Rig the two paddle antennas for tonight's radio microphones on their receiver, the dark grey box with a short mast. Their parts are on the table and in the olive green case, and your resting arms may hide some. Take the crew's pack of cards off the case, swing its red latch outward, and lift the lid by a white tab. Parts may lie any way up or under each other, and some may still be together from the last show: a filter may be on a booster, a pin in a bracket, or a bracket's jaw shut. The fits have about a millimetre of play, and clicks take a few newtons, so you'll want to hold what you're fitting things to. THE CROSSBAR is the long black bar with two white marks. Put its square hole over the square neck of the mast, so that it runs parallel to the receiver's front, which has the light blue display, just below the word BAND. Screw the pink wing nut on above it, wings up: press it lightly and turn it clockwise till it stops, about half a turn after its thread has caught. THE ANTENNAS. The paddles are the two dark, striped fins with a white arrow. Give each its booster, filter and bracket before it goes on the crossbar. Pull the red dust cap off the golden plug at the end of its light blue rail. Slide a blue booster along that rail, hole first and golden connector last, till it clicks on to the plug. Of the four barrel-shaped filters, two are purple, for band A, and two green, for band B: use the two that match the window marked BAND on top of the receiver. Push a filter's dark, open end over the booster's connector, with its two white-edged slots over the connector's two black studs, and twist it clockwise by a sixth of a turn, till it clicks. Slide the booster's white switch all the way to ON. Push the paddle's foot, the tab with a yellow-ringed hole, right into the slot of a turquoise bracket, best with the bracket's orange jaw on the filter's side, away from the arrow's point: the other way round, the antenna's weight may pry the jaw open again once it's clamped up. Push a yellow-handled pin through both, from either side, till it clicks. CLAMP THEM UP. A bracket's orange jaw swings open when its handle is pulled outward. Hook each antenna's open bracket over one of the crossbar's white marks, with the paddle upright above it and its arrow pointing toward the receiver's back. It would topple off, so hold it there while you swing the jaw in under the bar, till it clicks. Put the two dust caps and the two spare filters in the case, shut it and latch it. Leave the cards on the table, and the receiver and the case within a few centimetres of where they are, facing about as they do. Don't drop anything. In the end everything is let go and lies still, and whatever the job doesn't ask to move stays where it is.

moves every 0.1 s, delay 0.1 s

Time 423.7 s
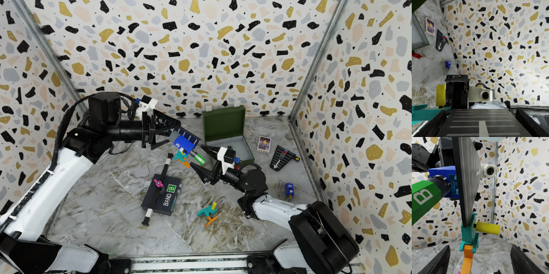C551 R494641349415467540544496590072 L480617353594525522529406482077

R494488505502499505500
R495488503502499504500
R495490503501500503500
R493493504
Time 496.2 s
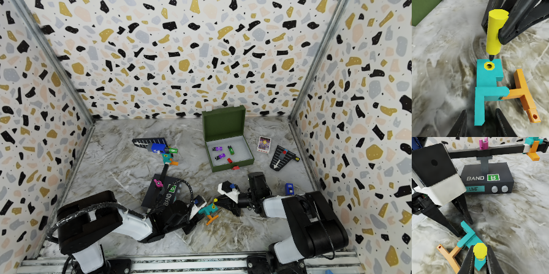C551 R511705336409539513518509598013 L496719329564563544557500418030

hold
L500502499
R512497499500500499490 L493497494
R524494498500501497490 L487492490
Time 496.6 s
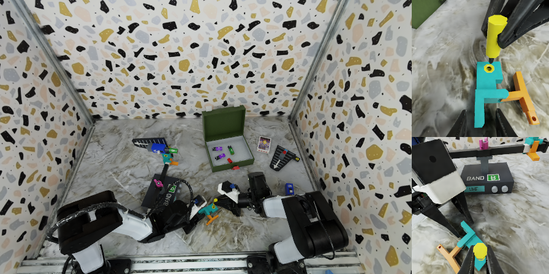C551 R511705336409540513518509598013 L496719329564562545557500418030

R531493501500500490490 L483486488
R530496500499498483490 L483479488
R524505495495496477490 L488486491
R522515490492496473490 L491497493
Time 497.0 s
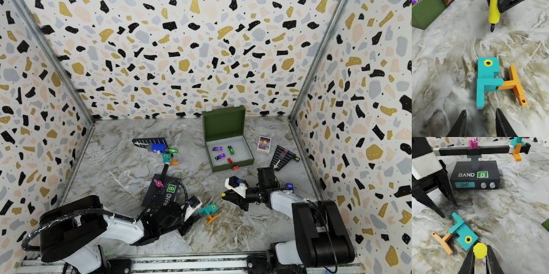C551 R520701340413546517521503598013 L492714327566560545557500418030

R521519487491496470490 L494505496498500504500
R522518488492496469490 L495505496499500504500
R523516488493496469490 L496504497499500503500
R523515487493495469490 L496503497
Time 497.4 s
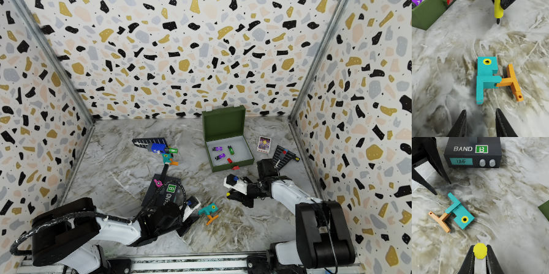C551 R525703341427567513519502598013 L491713326565561545557500418030

R525514487493495468490 L496502499
R526513487493494468490 L497500499
R527512487493495468490
R529513487492495468490 L500498500
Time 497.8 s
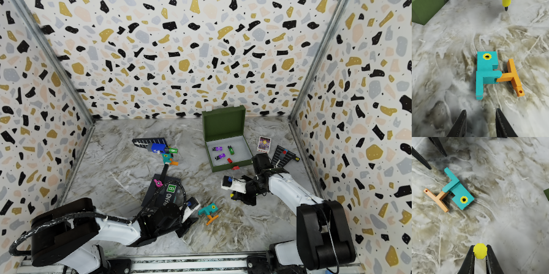C551 R530704340446584508514499599013 L490714325564563544557500418030

R529513488492495467490
R530512489492495467490
R530510491493495467490
R531509492494496467490
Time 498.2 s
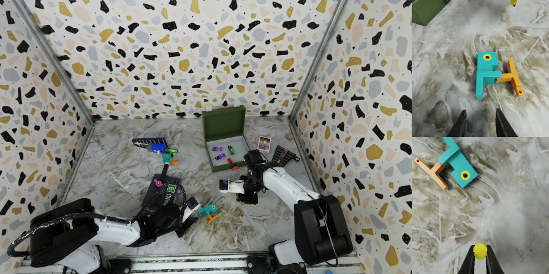C551 R535706339470595502508500600013 L490714325564563545557500418030

R531508495495496467490
R531508496496496466490
R530511499498496466490
R530514500500496467490
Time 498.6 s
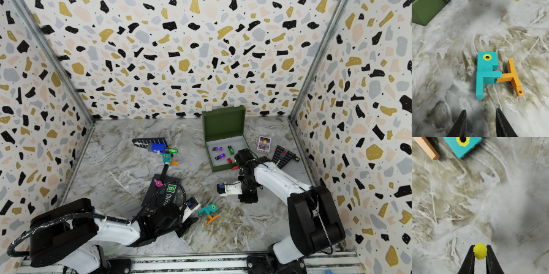C551 R540708339496600499502501600013 L490714325564563545557500418030

R525514501500498474490
R520511503500499482490
R515509502500500487490
R512509501501500490490
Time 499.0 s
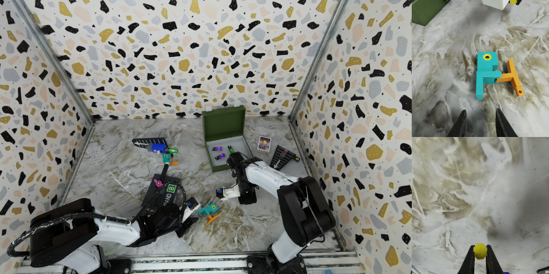C551 R544712340515599499499502600013 L490714325564563544557500418030

R510509499500500492490
R508511497500500492490
R509513494498500492490
R509515493498500492490
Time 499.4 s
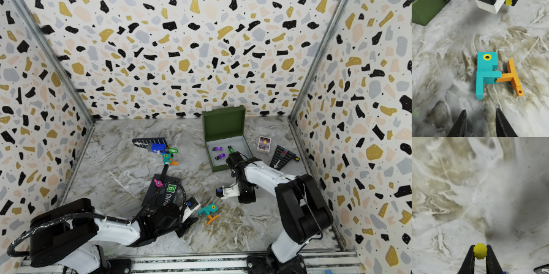C551 R544713342516599501499499600013 L490714325564563544557500418030

R510513492498500493490
R510512491498499493490
R511512489498499493490
R511511489497499493490
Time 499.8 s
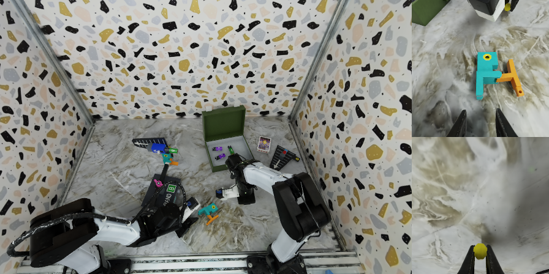C551 R544716342517599501499499600013 L490714325564563544557500418030

R511509489497499493490
R510507491498499493490
R510506491498499493490
R510505491497499493490
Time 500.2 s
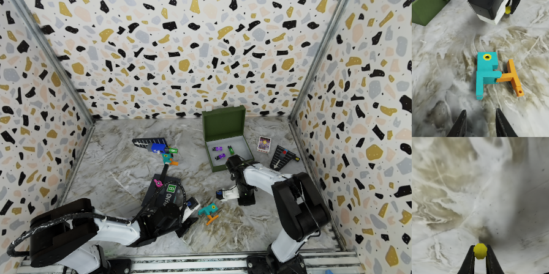C551 R544717341517599501499499600013 L490714325564563544557500418030

R510504491497499493516
R509504492497500494516
R507503492497500495513
R505501494498500497500
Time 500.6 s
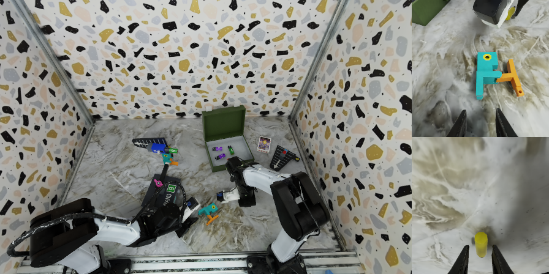C551 R546718340521598501499500600027 L490714325564563544557500418030

R502500496
R501500498
hold
hold
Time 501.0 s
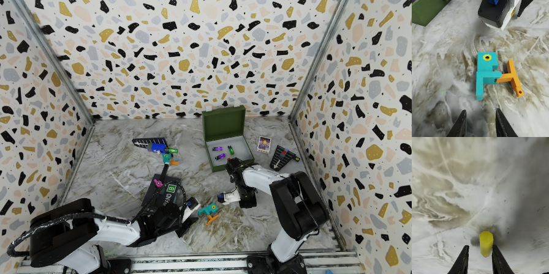C551 R547719339523597499499501600027 L490714325564563545557500418030

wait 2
R497489500
R494479500
R496464512501503503540
R498452525502507506540
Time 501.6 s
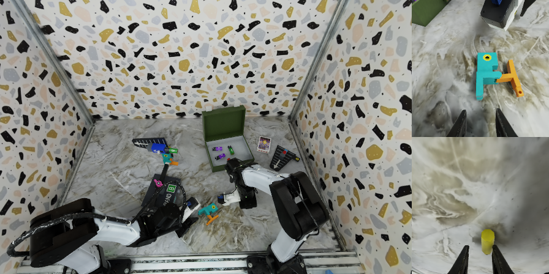C551 R547717338524597497498504600037 L490714325564563545557500418030

R507457534503510509540
R517469533502512510526
R522481528500511510517
R523489528499509510500
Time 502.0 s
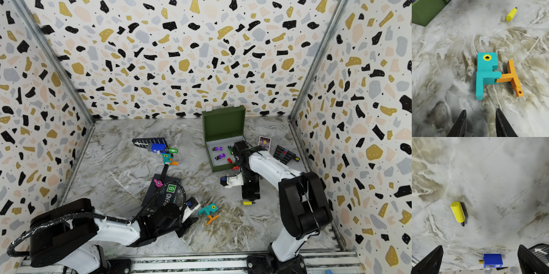C551 R550705349518598500511498599090 L490714325564563545557500418030

R523491532501508511500
R524491534502508511500
R524490535504507511500
R524489536505507510500
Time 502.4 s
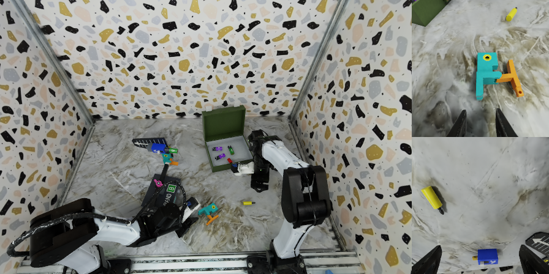C551 R560703358511599497523500597092 L490714325564563545557500418030

R524488535505507510500
R525488535505507510500
R526488535505507510500
R525488534505507510500
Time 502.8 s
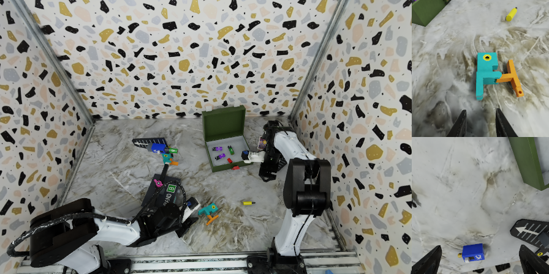C551 R569700369504600500534499594092 L490714325564563545557500418030

R525488534505507510500
R526488535505507510500
R526489534505507510500
R527490533505508511500
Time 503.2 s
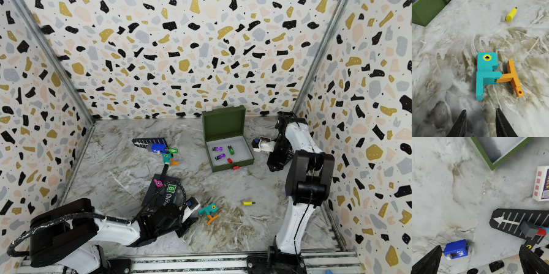C551 R579698379498600503543498590092 L490714325564563545557500418030

R527491532505509511500
R527491531505509511500
R528495529505509511500
R527499525505509511500
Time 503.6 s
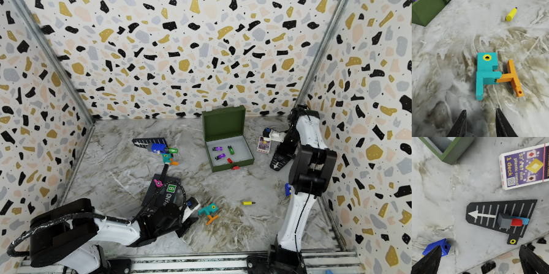C551 R590697390491599507552498585092 L490714325564563545557500418030

R524502520505509511500
R519502517504508510500
R511504514504506509500
R504505513505504507500
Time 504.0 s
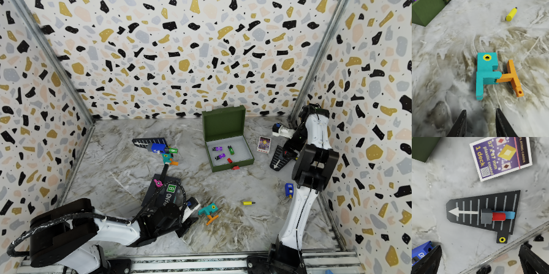C551 R599699395485598510559501580092 L490714325564563545557500418030

R500507509504503506500
R501507510505503505500
R502509510505503504500
R504510510504502504500
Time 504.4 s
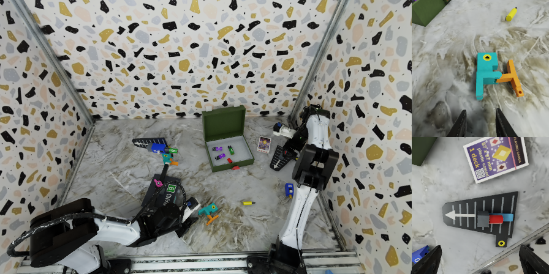C551 R599701396483598510561502579092 L490714325564563545557500418030

R505509511505502504500
R505509512505503504500
R505505512506502503500
R503502510505502503500
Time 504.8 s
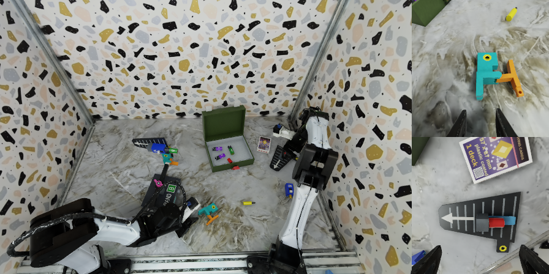C551 R599704397482598510562503578092 L490714325564563545557500418030

R503501509505502503500
R502501508504501503500
R502501508504501503500
R502501507504501503500
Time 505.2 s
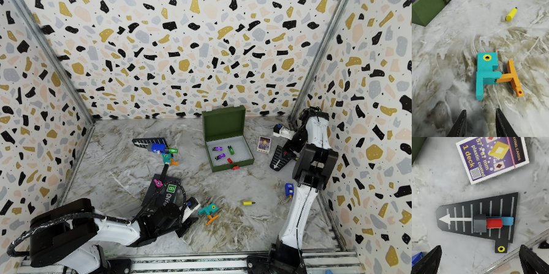C551 R599704397482598511562503578092 L490714325564563545557500418030

R503500507504501503500
R502498506504501502500
R501498504
R500498503
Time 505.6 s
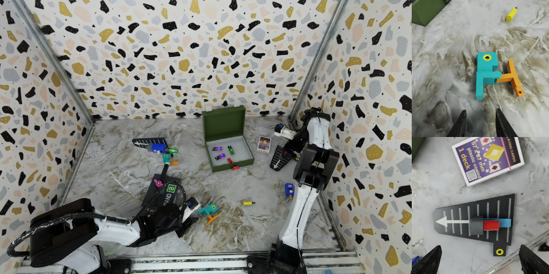C551 R600705399479597514563502577092 L490714325564563545557500418030

R499498501
hold
hold
R503503504502501497491
R506506507505501495491
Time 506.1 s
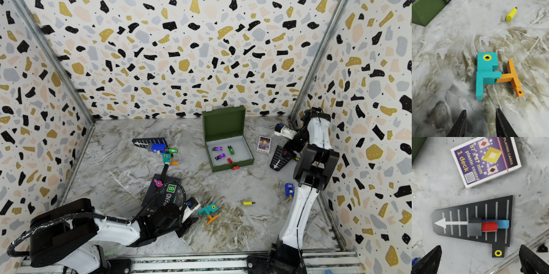C551 R600705399479597515563502577091 L490714325564563545557500418030

R505510506507502493483
R504507505508503491488
R504500508510503490494
R507492513512502490500
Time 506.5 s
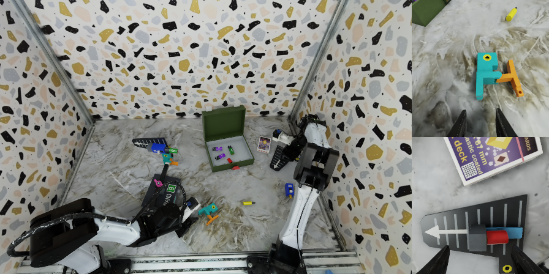C551 R600715398480597515565502576073 L490714325564563545557500418030

R505490514511501491500
R503493512508501492500
R502494510506500493500
R502493509505500494500
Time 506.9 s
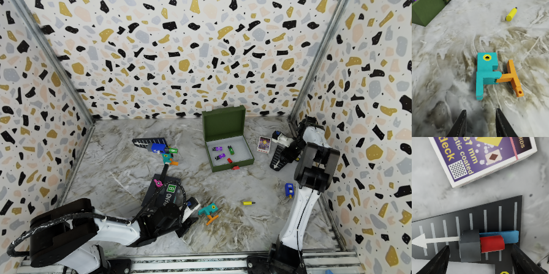C551 R600717400484596522566494575073 L490714325564563545557500418030

R502493506504500495500
R500495504503500495500
R499498501502500496500
R499498501502500496500
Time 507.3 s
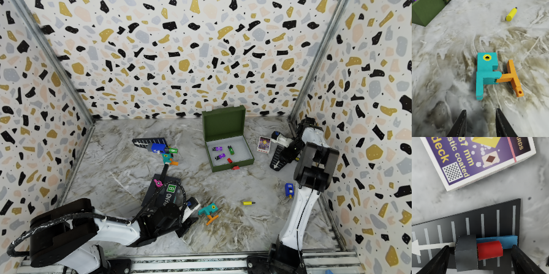C551 R600719401485596523566493575073 L490714325564563545557500418030

R499495502502500496500
R500495502502500496500
R500495502501500496500
R499495502501500496500
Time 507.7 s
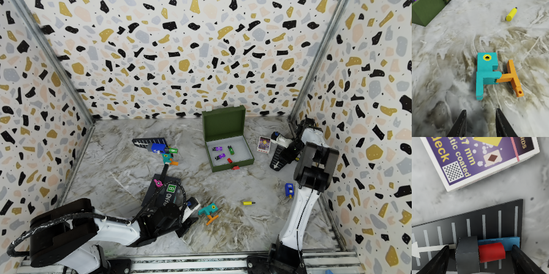C551 R600719400485596524566492575073 L490714325564563545557500418030

R500495502501500496491
R500495502501500496491
R500495502501500496482
R500495500501500497482
R500495499501500498482
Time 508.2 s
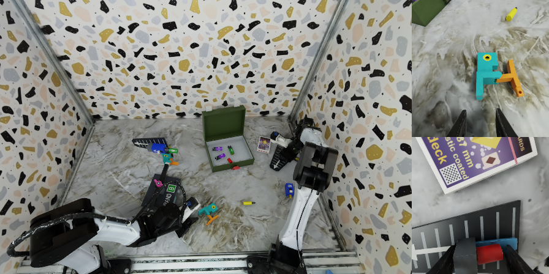C551 R600719401487596525566489574054 L490714325564563545557500418030

R500496498500500500482
R501496499500500500482
R501496500500500500491
R501496500500500500491
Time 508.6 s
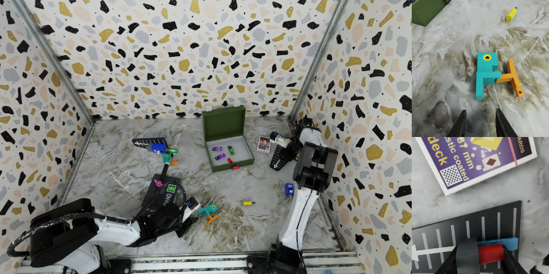C551 R600719401488596525566488575047 L490714325564563545557500418030

R501496500500500500491
R501496500
R501496500
R501496500
R501496501
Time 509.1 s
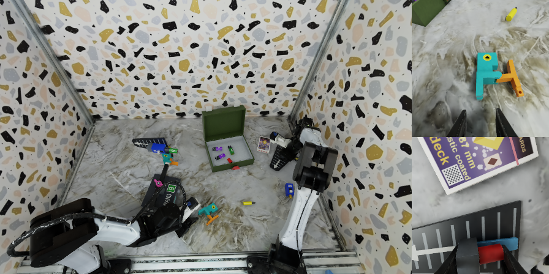C551 R600719401488596524566489575047 L490714325564563545557500418030

R502497502
R502497503
R502497503
R501498504
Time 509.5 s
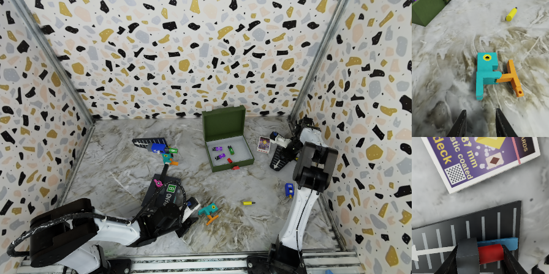C551 R600718401488596524566490575047 L490714325564563545557500418030

R501499503
R501499503
R501499502
hold
R500488501 L500493500505506502500
R500477501 L500486500511512503500
R497464500501499500490 L499479499516517504500
R493456497500498501490 L499476498518520505500
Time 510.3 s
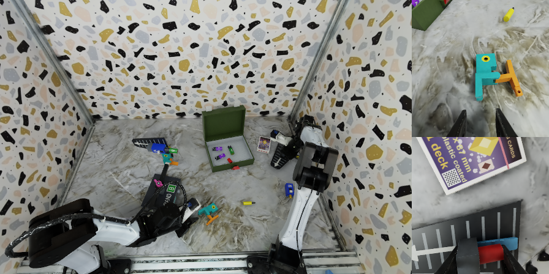C551 R600714402489596526566488574047 L490712325565561544553505415030

R492468493 L498483498514516505500
R480476488498493502490 L497488496513515506493
R468484482496489503490 L496491495512514506493
R459484479496485503490 L495489496513514506500
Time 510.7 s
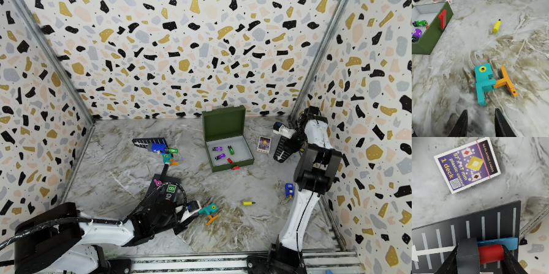C551 R600701402490595529564484575047 L491706325570556543540519410026

R465491483496488503490 L496491497510511504500
R464494480497487504490 L497491497510511504500
R463498478497486505490 L496491496511512504500
R457498473496484505490 L496488496513513505500
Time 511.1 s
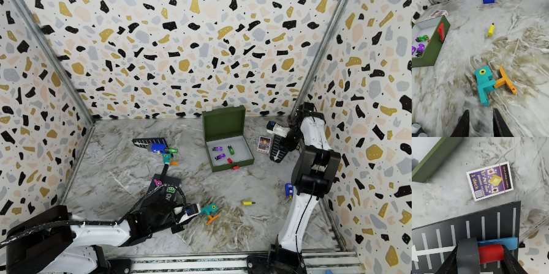C551 R590695398487596527554484583047 L490703325573554542530530409024

R465498482497487505490 L496490496510511504500
R464498480498486505490 L497491496510511504500
R463501476498485505490 L496491495511511504500
R458502470497483505490 L496489495513513504500
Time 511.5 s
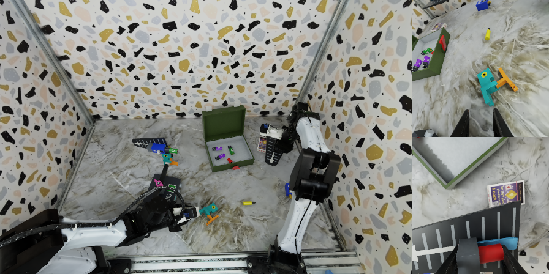C551 R581691393483595525543485589047 L490700325576551541520541411024

R465501479498486504490 L496491495510510503500
R465501479499486505490 L496491496511510503500
R464504475498485505490 L496492495512511504500
R458505469497483505490 L495490495514512504500
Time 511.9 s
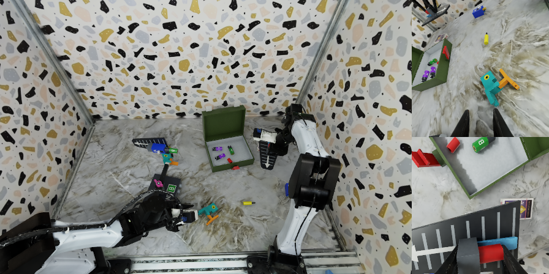C551 R572688386479595523531484594047 L489696324578548540512551415024

R466505477498486505490 L496491495510510503500
R465503477498486505490 L496491494511510503500
R465505475497485505490 L495492494512511503500
R459506470497483505490 L495490494514512504500
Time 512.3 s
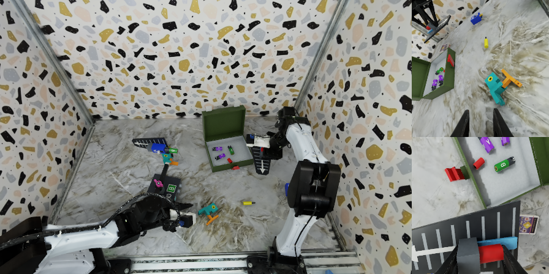C551 R563686380475594522517483597047 L489693324581545538504561421024

R454505467497481505490 L495489494515512504500
R454504466497481505490 L495488493516513504500
R456504467497482505490 L495489493516512504500
R457505466496482505490 L494490492516512504500
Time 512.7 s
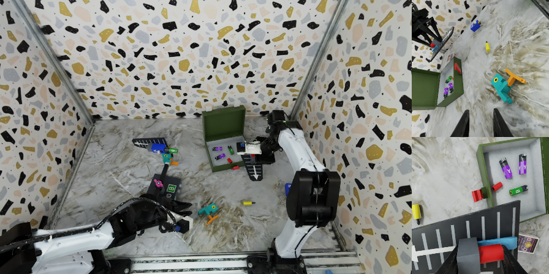C551 R550683372470594519499480598047 L488689323583541537495572431024

R457505465495482505490 L494491492516512504500
R457505465495482504490 L494491492516512504500
R458505465495482504490 L494491492516512504500
R459505464494482504490 L495492491516512504500
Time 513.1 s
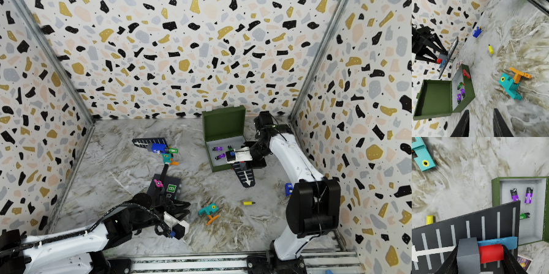C551 R538681364466593515482478596047 L486685322586537536487582445024

R460505464494482504490 L494492491516512504500
R461505463494482503490 L495493491516511503500
R461504461494483503490 L495493491517511503500
R462504460493483503490 L495493491517511503500
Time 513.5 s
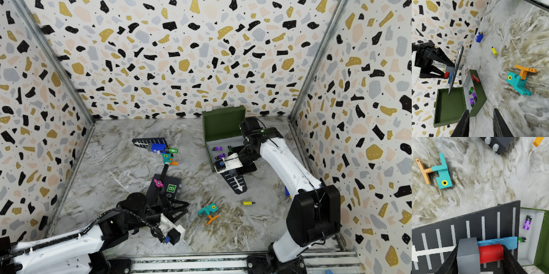C551 R525678356463592510464476590047 L485681321588534533481590461024

R474506470493488502490 L496494493512508503500
R476507469493488502490 L497494493512508502500
R475507466493487502490 L498495492513509503500
R471504460494484502490 L497493492515509503500
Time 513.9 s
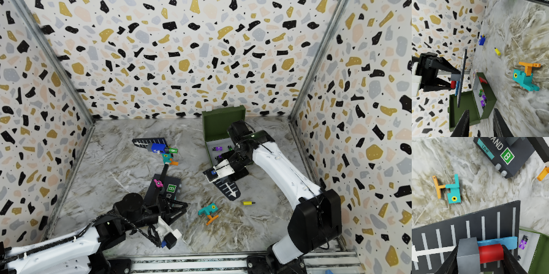C551 R516676348460592505452475584047 L484679320590530532477594475024

R470503456493483502490 L499493493516509503500
R475504459493485501490 L500494494515509502500
R481506463492487500490 L502496495514508502500
R485508468492489500490 L502496496512507501500
